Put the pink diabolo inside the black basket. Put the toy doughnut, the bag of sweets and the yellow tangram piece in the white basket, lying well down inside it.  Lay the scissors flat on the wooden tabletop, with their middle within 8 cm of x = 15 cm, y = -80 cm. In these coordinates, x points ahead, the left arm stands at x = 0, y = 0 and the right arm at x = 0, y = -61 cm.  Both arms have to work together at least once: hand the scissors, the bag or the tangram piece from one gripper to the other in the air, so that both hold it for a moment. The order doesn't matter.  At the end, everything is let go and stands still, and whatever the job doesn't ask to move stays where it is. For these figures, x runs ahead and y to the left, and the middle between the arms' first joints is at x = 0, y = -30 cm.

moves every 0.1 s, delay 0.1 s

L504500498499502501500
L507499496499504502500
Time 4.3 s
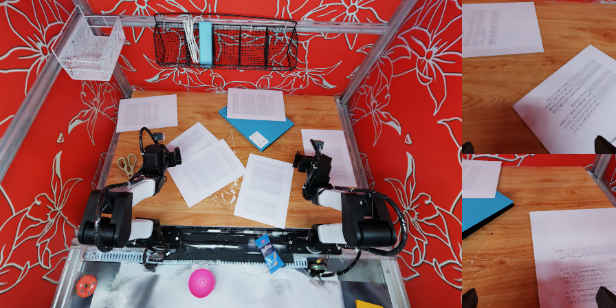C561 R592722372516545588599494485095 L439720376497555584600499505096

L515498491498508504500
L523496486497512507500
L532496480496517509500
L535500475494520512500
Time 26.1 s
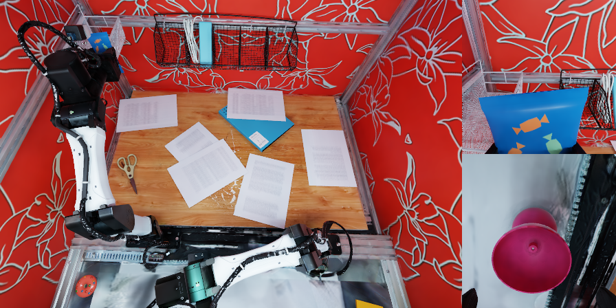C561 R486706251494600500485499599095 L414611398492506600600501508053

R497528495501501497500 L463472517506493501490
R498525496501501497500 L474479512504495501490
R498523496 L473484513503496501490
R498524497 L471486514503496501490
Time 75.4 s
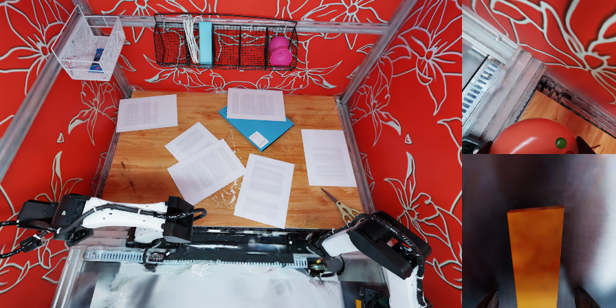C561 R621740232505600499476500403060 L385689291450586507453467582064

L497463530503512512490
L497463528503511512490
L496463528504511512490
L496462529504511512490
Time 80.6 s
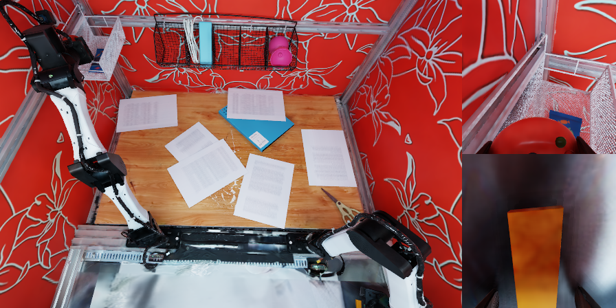C561 R621740232505600499476500403060 L380626419470528591595497531064

L507490508503505505490
L506494508502504504490
L506496508501503503490
L505497508501503503490
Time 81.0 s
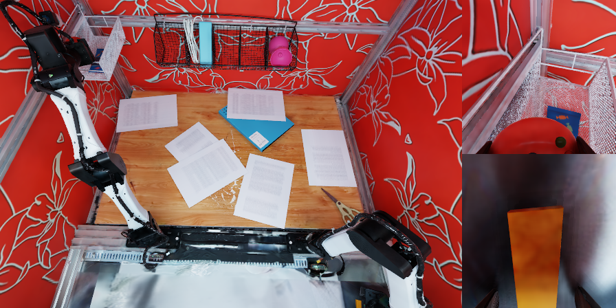C561 R621740232505600499476500403060 L381628419472531591595499530064

L505498508501503503490
L505496508501503503490
L505497508501503502490
L505500508500503502490
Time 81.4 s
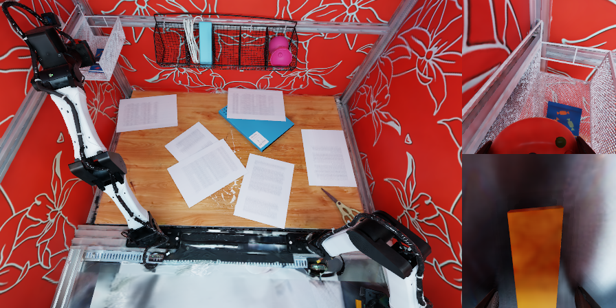C561 R621740232505600499476500403060 L381629419472533590595499530064

L505500508501503502490
L504500508501502502490
L504500508501502502490
L504500508501502502490
L504500508501502502490
L504500508501502502490
L504499508
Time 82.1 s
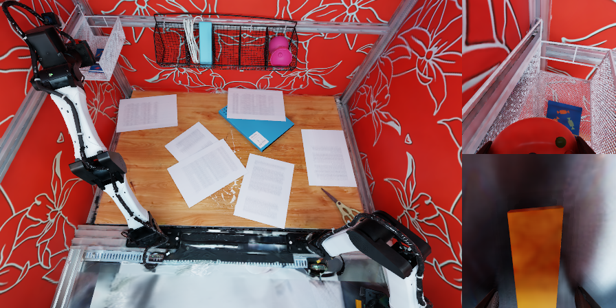C561 R621740232505600499476500403060 L381629420472533590596500529064

L504499507
L502499506
L501499503
hold
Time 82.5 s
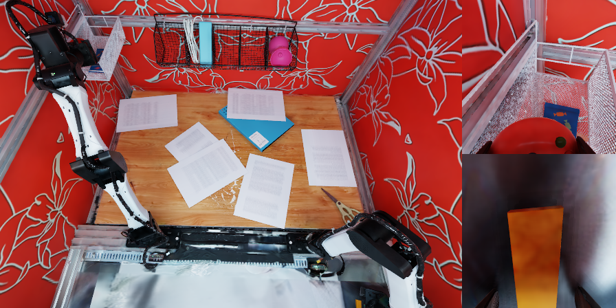C561 R621740232505600499476500403060 L382630421473532591596502528064

hold
R500500499500500501460
R500500499500500500460
R500500499500500500474
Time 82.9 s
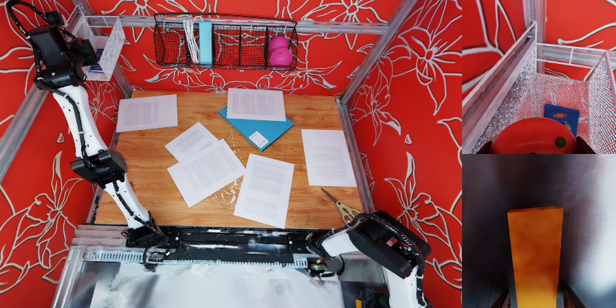C561 R621740232505600499476500403029 L382629421473532591596502528064

R500500499500500500487
R500500499500500500487
R500500499500500500487
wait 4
R500497500 L500500500500500499518
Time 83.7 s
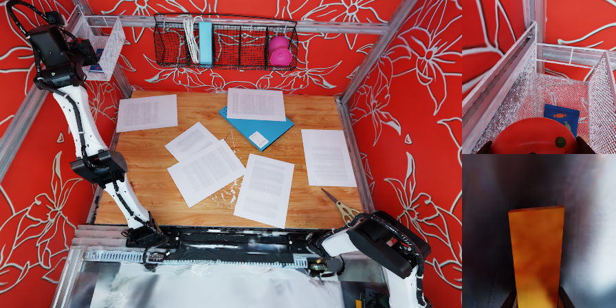C561 R621740232505600499476500403029 L382629421473532591596502528064

R500494500 L500500500500500499519
R499485501 L499500499500500499514
R499477502 L499501498
R498468507500498500490 L500497494500500500500
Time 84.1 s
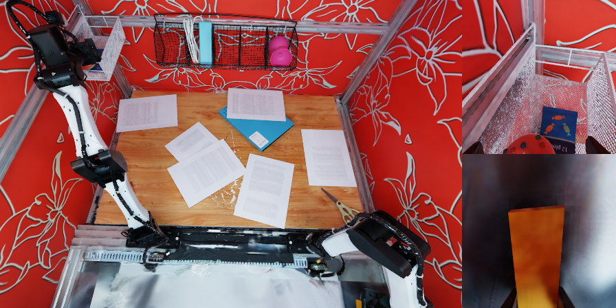C561 R621737232505600499476500403029 L382629422474531591596501527082

R496464514501497501490 L501493491501500500500
R495467528504493502490 L506485481503500501500
R495472539507490503490 L513478471504500501500
R496475546509487504490 L517471462505500502500
